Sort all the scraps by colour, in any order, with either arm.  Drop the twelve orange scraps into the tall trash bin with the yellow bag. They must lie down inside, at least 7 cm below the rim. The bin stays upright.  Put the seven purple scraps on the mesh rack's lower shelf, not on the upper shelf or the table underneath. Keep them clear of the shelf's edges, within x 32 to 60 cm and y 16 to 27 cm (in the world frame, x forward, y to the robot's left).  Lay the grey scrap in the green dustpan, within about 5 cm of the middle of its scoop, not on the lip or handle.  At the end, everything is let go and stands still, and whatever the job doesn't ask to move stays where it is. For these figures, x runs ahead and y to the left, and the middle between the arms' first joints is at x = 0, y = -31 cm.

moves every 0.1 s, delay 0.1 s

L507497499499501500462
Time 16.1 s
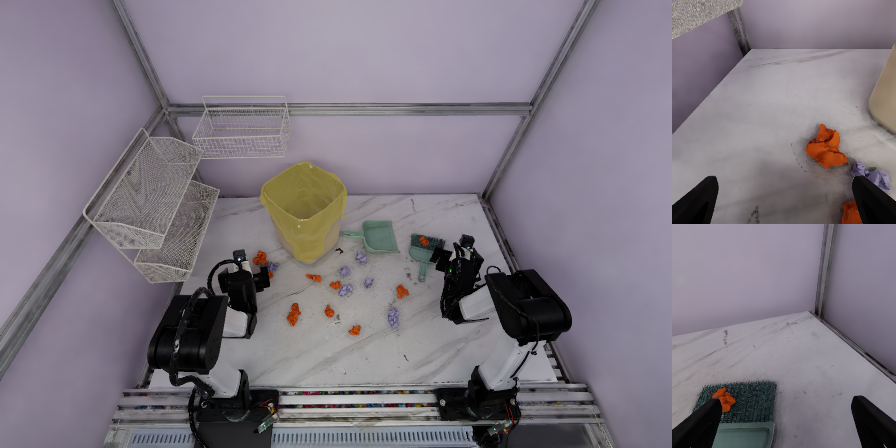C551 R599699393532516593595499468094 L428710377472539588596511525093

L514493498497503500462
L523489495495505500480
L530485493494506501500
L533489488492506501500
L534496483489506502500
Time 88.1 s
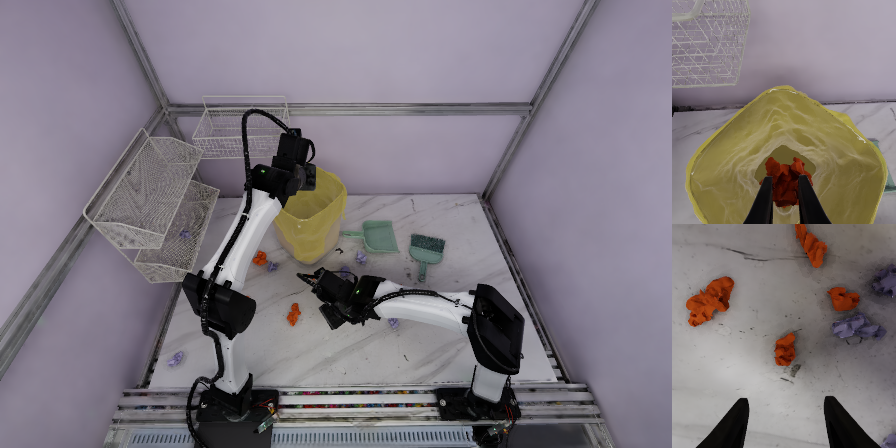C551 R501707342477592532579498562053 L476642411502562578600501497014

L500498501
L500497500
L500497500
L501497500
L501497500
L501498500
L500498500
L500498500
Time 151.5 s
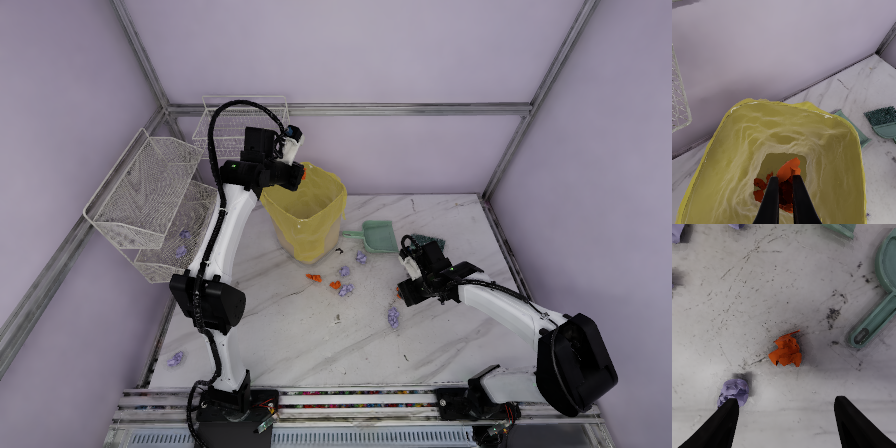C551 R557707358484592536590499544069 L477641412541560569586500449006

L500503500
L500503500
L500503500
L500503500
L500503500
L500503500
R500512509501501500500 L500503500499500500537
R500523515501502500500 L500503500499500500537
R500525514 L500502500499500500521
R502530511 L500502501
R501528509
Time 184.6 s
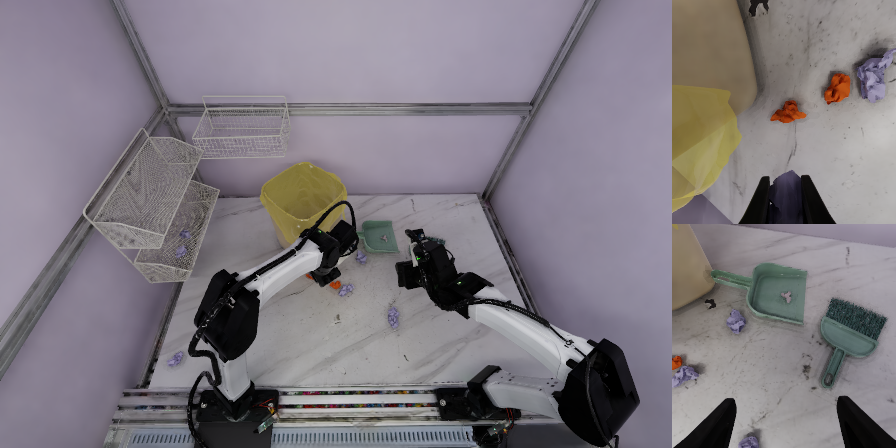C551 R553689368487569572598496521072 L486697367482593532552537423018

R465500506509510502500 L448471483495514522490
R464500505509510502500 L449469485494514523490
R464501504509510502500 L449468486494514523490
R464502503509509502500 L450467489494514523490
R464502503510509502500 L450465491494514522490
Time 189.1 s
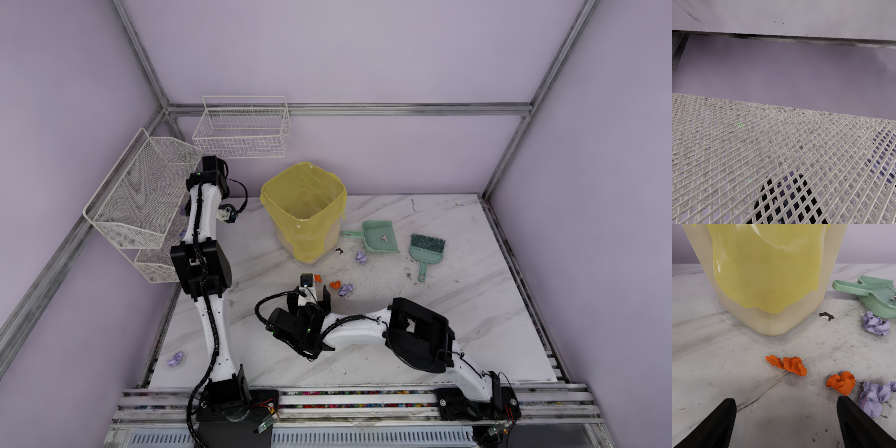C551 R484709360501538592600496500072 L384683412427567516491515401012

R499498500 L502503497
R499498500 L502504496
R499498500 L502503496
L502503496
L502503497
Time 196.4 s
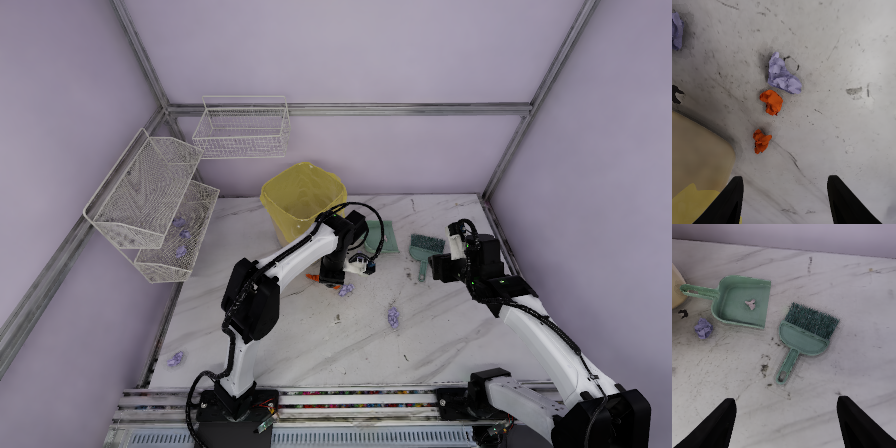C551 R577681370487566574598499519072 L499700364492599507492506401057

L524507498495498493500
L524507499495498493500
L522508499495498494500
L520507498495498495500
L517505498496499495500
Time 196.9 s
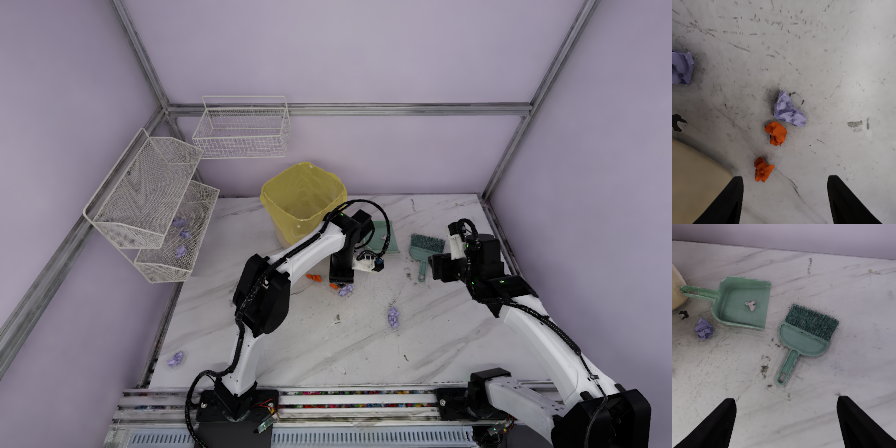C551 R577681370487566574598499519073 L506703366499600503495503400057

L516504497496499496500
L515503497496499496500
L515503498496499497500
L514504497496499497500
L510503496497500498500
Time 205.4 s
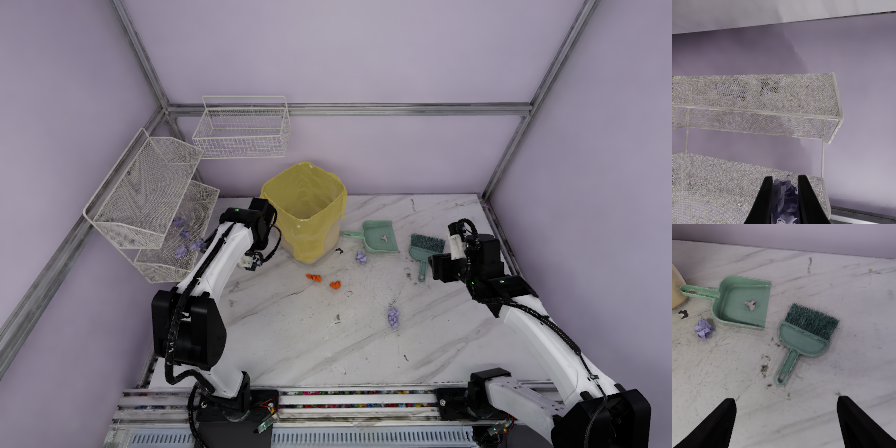C551 R577681370487566574598499519073 L412668367413546517482503402014

L455496516503490513490
L457501515502491510490
L458504513502492508490
L462509510501492504490
L467510508500493501490
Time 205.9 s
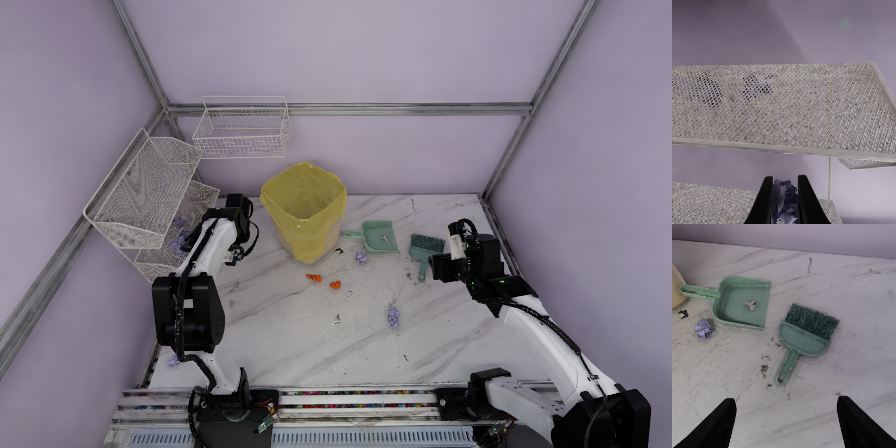C551 R577681370487566574598499519073 L396673371409541505494499400014

L474509506500495499490
L480506506501496495490
L484502507503497493490
L488499506504497494490
L490500503502497492490
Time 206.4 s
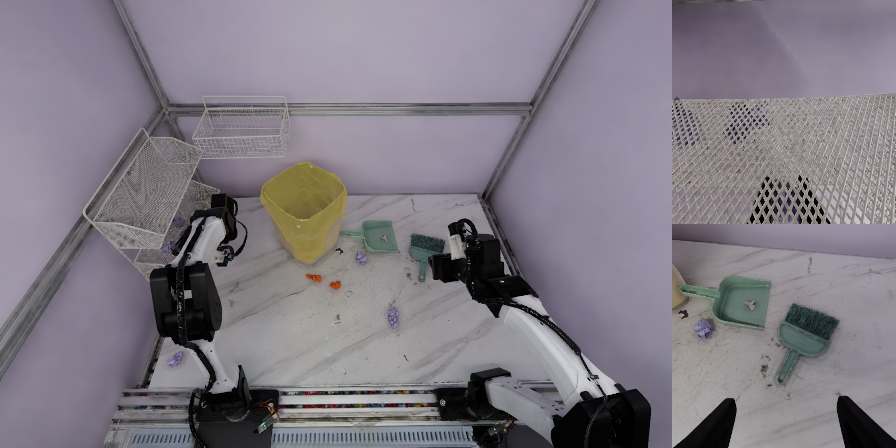C551 R577681370487566574598499519073 L387680373412547499499496400014

L492501502502497491490
L492501501501497490490
L493501499501497491490
L495502499501498489490
L496503499501498487490
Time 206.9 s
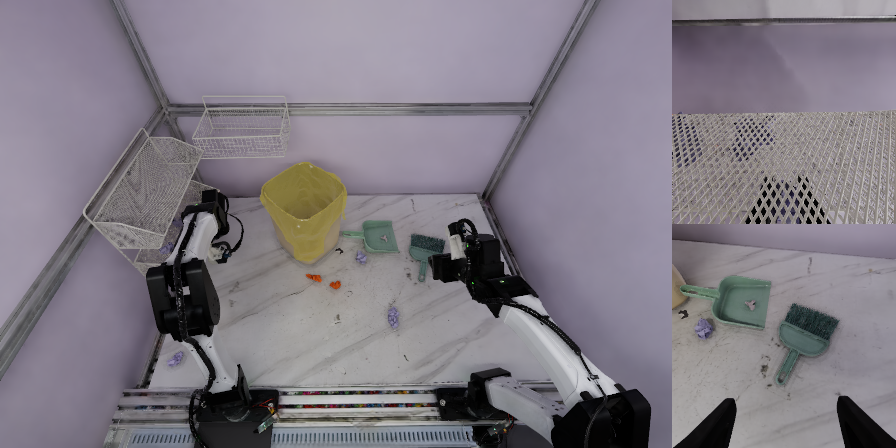C551 R577681370487566574598499519073 L386683374419559498501497400014

L497501499502499488490
L497498499502499492490
L497496499501499497490
L497493499
L496493499
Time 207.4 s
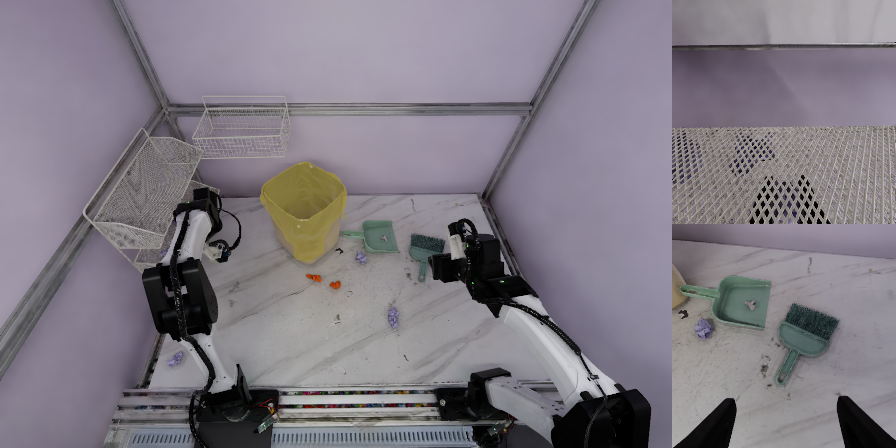C551 R577681370487566574598499519073 L386685374427569498501497400013

L496492500
L495493500
L496494500
L496496499
L498497499
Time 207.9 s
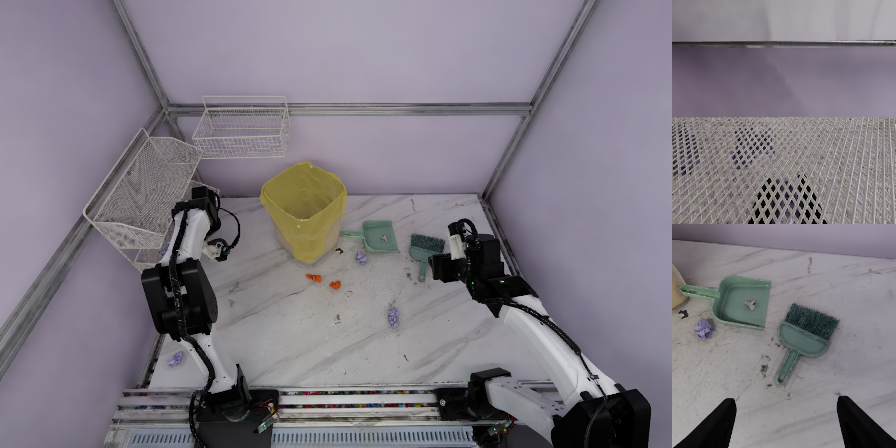C551 R577681370487566574598499519073 L385684374428569498501498400013

L498497500
L498497500
L499498500
L499498500
L499498500
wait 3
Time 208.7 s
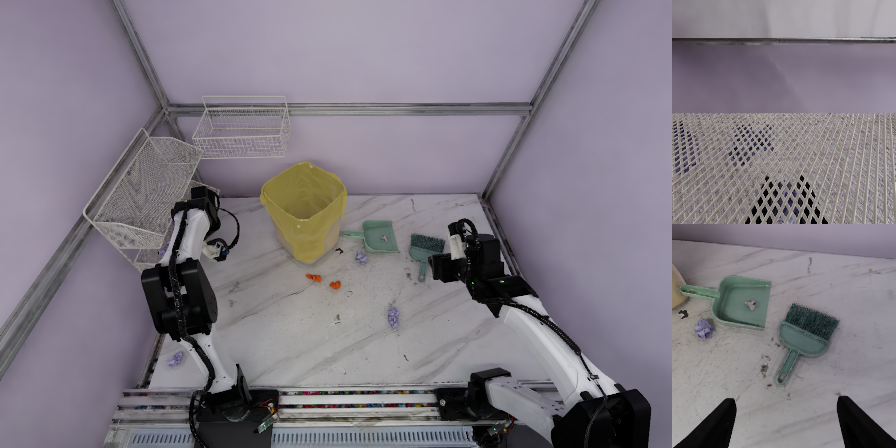C551 R577681370487566574598499519073 L385684373427568497501498400013

hold
R490503501498495498484 L501500500501500500540
R481505502497489497484 L501500500500500499540
R469509503494483495492 L502500500500500499540
R459506504494477494500 L502500499500500499522
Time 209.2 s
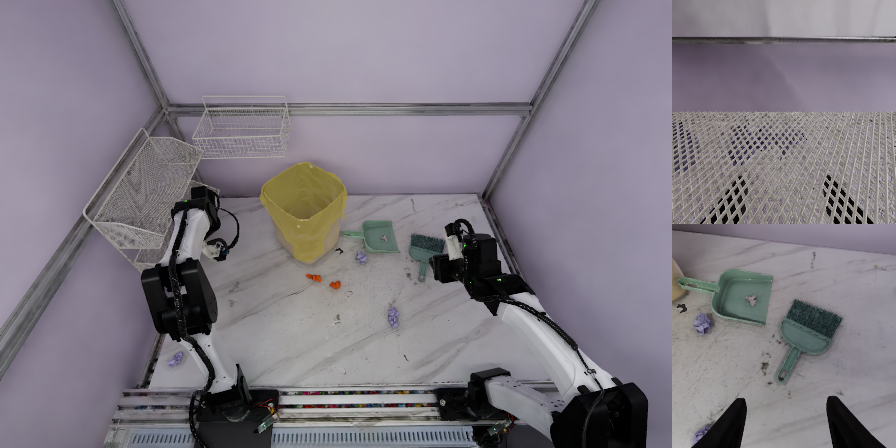C551 R575684370486569571597498522057 L385683374427568497502498400054

R454505504495474494500 L509493501501501503515
R453506503495473494500 L515486502503501507505
R453508501494472493500 L522477502504501510500
R452509500493472493500 L528471503506502512500
R452509499494472494500 L530464498508500513500
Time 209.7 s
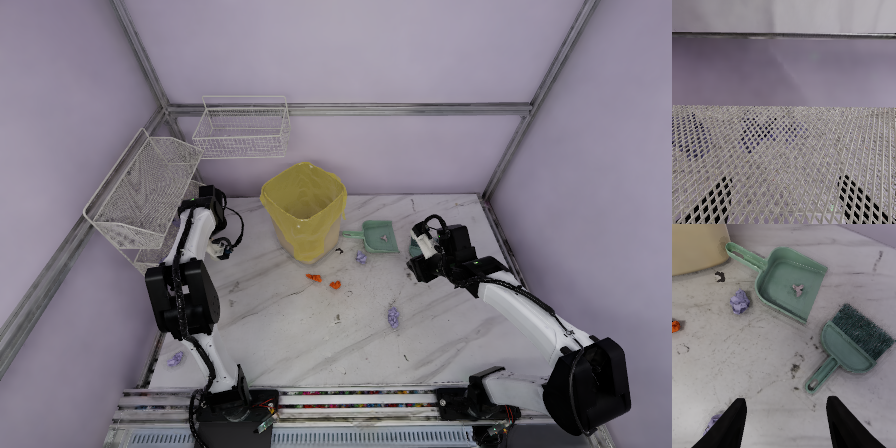C551 R559689372472577557586493551057 L389681375423564499501499400072

R453511497493472494500 L530459494510498514500
R453512495493472494500 L530460486513496512500
R453513495493471494500 L530463480514494509500
R453514493493471495500 L525474467516492502500
R454515492493471495500 L520483458518490497500
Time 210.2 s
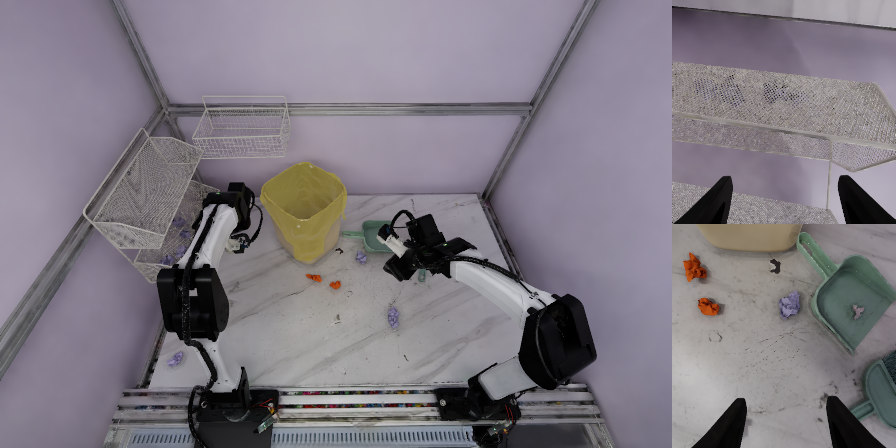C551 R541694374463584540564492577057 L402670374415553505501511401072

R456515491493472495500 L513494451518488491500
R457515490493473495500 L509505449517487486500
R463514488494476496500 L507514454517487482500
R467513487494478496500 L507520458516487480500
R473512486494481497500 L506521462516486480500
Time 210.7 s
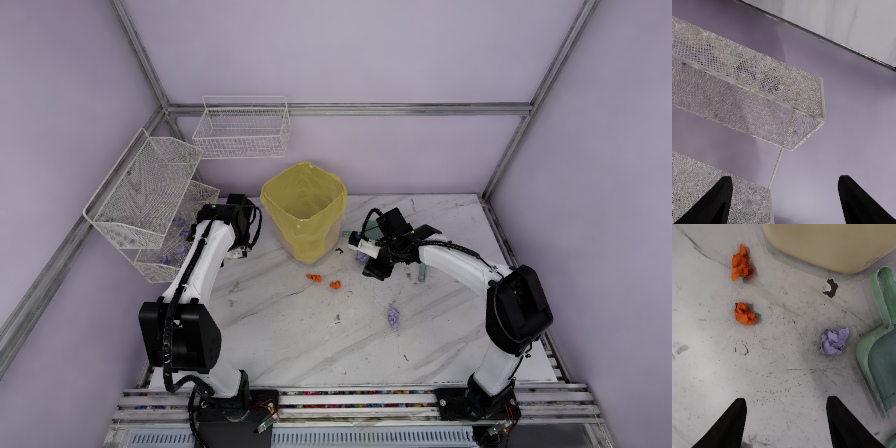C551 R524700374459588523537493593057 L406666358419559507517534407073

R476510488494483497500 L504520466517485480500
R480509487494485498500 L503521469517484480500
R482509487494487498500 L502521471518484480500
R484508487495488498500 L501522474518484480500
R485508487495489498500 L501523477518484480500
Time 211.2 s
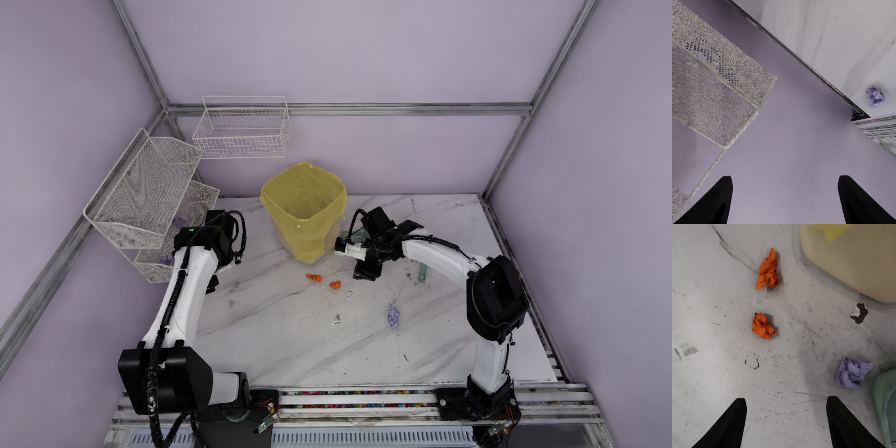C551 R516703373459590514521495598057 L405671343431572506542546422073

R486507487495490499500 L500525480517485480500
R486507487494490499500 L499526483517485480500
R486508487494490499500 L498527485518485480500
R486508487494490499500 L498526487518486481500
R489507486495492499500 L498526489519486481500
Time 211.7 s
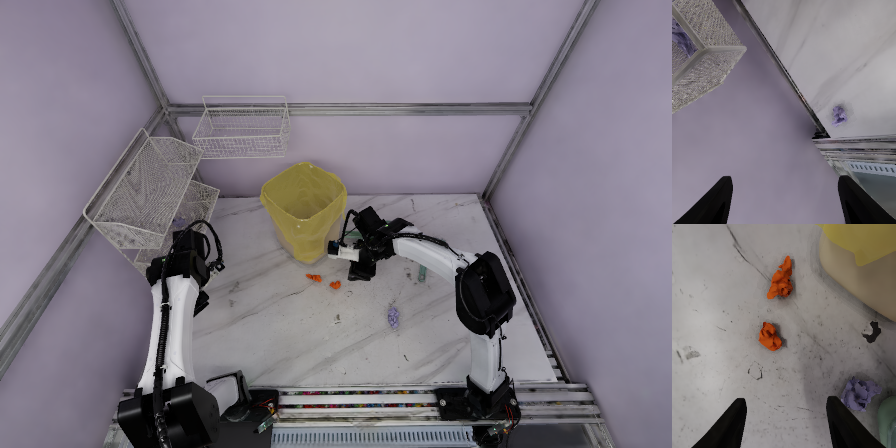C551 R512705373459591509511496599057 L401678331445583506568549446073

R491506486495493499500 L499526492519487482500
R494504487495495499500 L499526493520487482500
R495503489495496499500 L499525494520487483500
R496503489495497499500 L499524495521487483500
R496503489495497500500 L500523496522487484500
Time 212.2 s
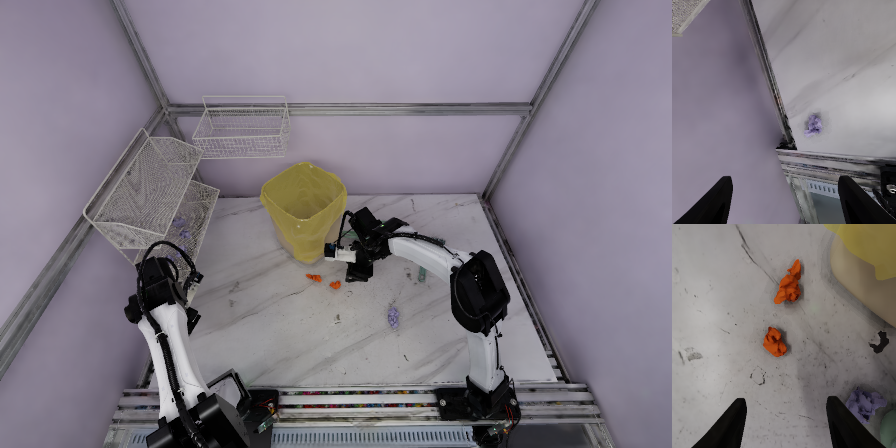C551 R510706372460591507507496600057 L398686321458590511587543475073

R496504489495497500500 L500523497522487485500
R497504490496497500500 L500522497522488486500
R498502493497498500500 L500521498523488487500
R499500496 L499520498523488488500
L499520499524488489500
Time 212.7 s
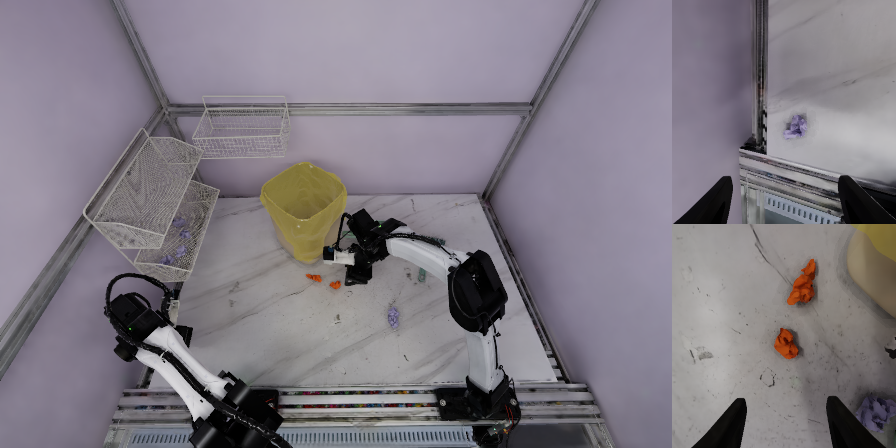C551 R509707369460592502505500600057 L396695312469593520595530508073

L499519500524489490500
L499519501524490491500
L499516503522492493500
L499511507519496496500
L499508509518498498500
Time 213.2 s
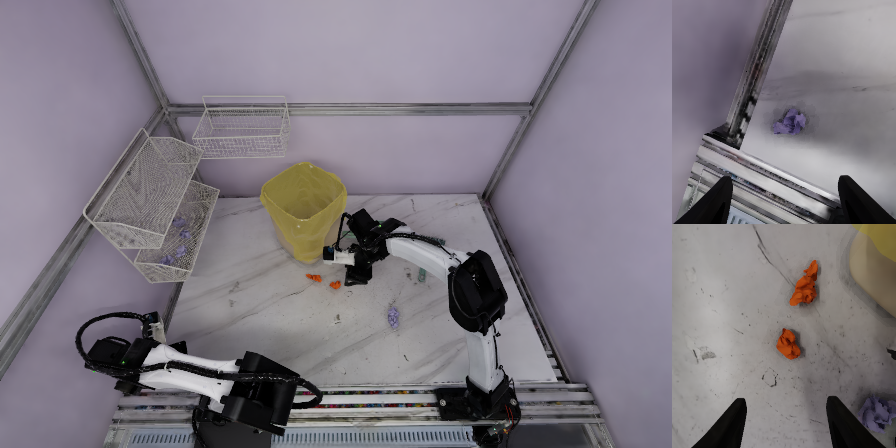C551 R509707369460592501504501600057 L395704304474591531592514537073

L499507509516498498500
L499507507515498498500
L500506508513500499500
L500506508512500499500
L501506508512500499500
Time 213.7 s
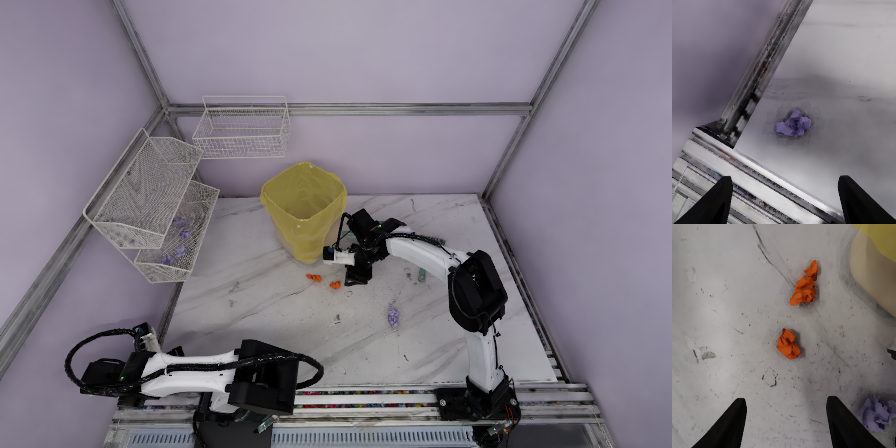C551 R509707369460592501504501600057 L394706302472588539588506548073

L500507507512499499500
L501506507511501500500
L501504509510503501500
L501501511508504502500
L501500512507505502500
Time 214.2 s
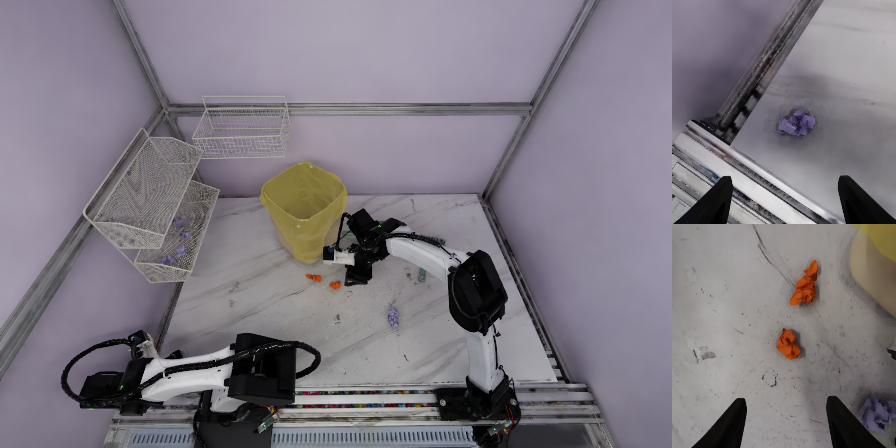C551 R509707369460592501504501600057 L394708301472586542585502553073

L502501512507505501500
L502501511507505501500
L502501510506504501500
L501499508504503501500
L500499505503502501500
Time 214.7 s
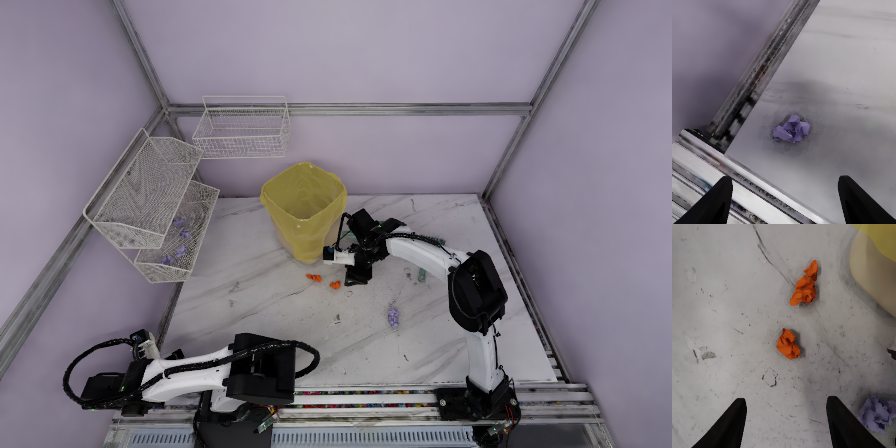C551 R509707369460592501504501600057 L394708303472584547586500551073

L500499502
hold
hold
hold
hold
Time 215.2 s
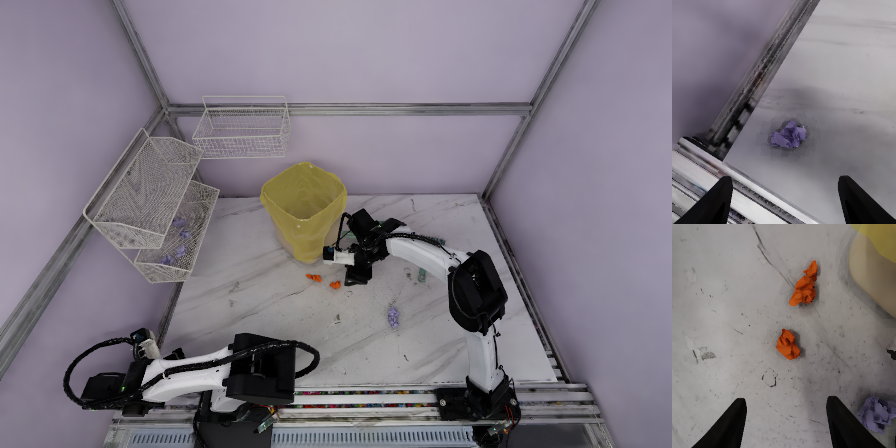C551 R509707369460592501504501600057 L394708304472583549587500549073

R498505504500493504500 L499513507
R495511508499486508500 L496525515
R490517511499480513500 L492532520
R488519512499478516500 L484531518498497501500
R491510508500483514500 L479517509498495504500
R486508502501488511500 L477510506498494506500
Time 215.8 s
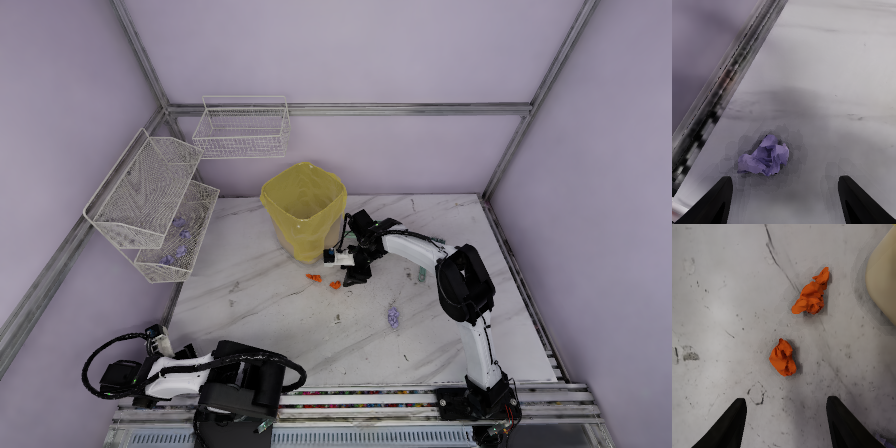C551 R507715372453588492488503599057 L396719311480584551589494545073

R483506499501492508500 L479506504499494507500
R483509499501495506500 L483507505498495505500
R485512498500497505500 L487508503498496503500
R486511496500498504500 L488504501498496503500
R488508495499498503500 L490502499498496504500
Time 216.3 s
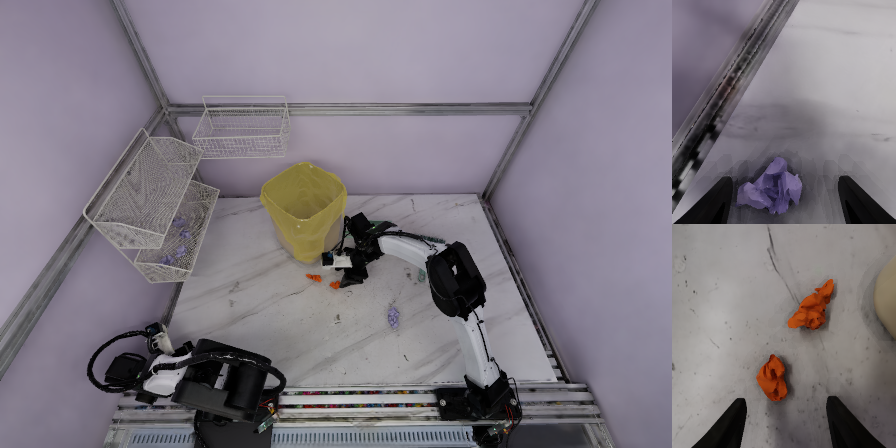C551 R503719374447584490480500598057 L392723313477583551588496547073

R491509494 L492501498498497503500
R494511493497500501500 L494501498498497502500
R494510493497500501500 L494500498498497502500
R494508493 L494501498498498502500
R495509493497500501500 L495501498498498501500
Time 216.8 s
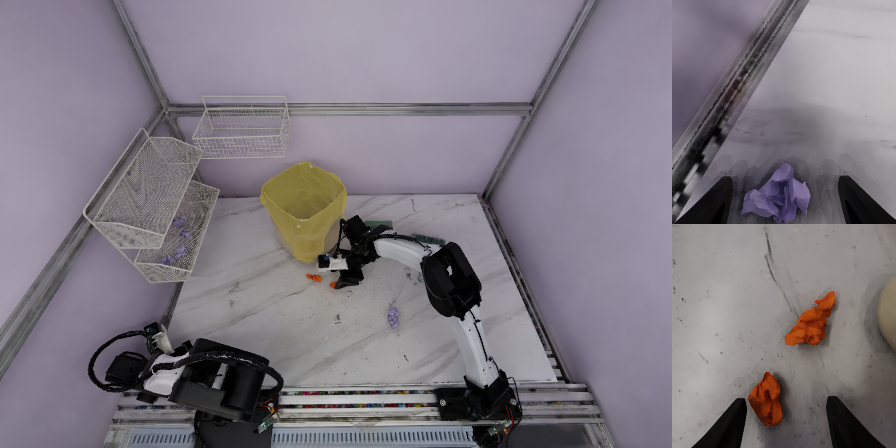C551 R499722374446584490479498598057 L391724314475583550588498548073

R497508492496500500500 L497501498
R499507492496501500500
R500505493496501500500
R500504493496501500500
R501504492496500500500
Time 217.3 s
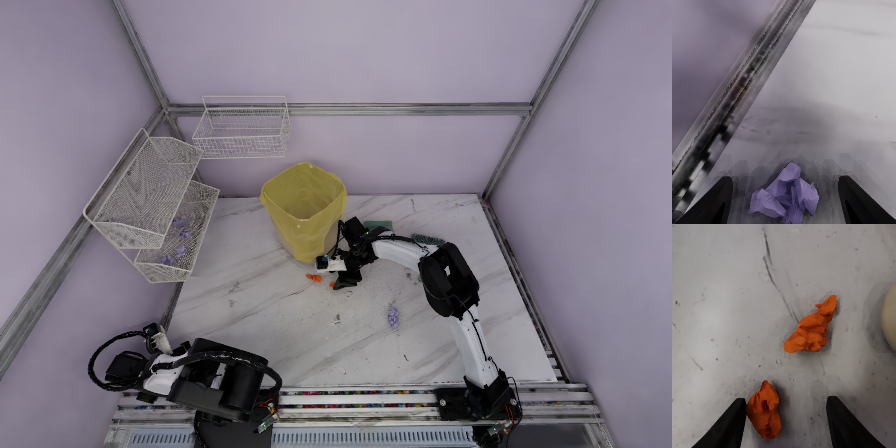C551 R498723374446583490479497598057 L390724313474584548587499550073

R501504492496500500500
R501504493497500500500
R501503494
R500501496
hold
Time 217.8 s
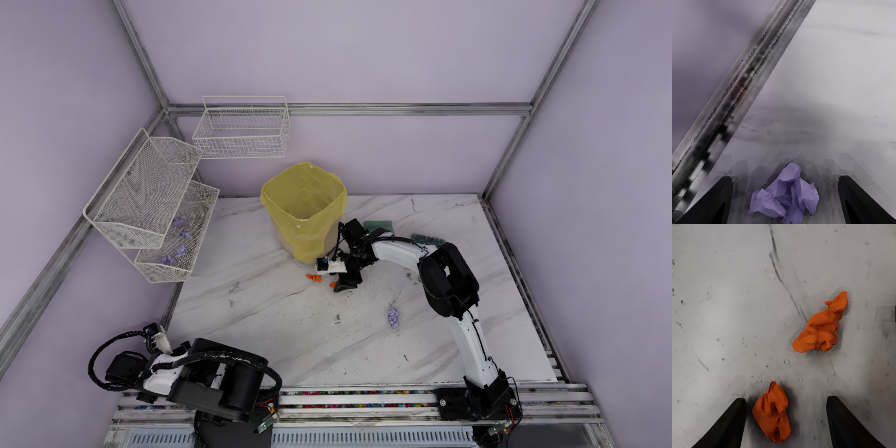C551 R499724372446583488479500598057 L390724313474584548587499550073

hold
hold
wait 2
R500499501500500500460 L500499501500500501460
R500499501500500500460 L500500501500500500460
R501500501500500500469 L500500500500500500460
